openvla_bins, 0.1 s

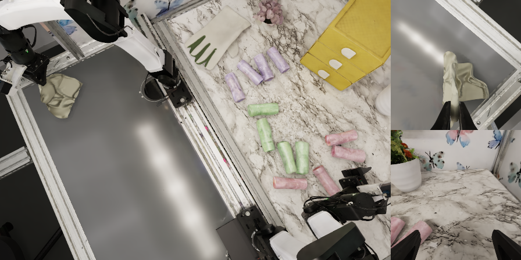R 535 161 765, 89 -30 35, 39 90 -21, 86. L -470 -150 777, -6 52 85, -93 -35 14, 9. Camera 881, 0 -22 -98

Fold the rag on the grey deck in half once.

128 128 128 128 128 128 255 126 128 136 127 134 126 0
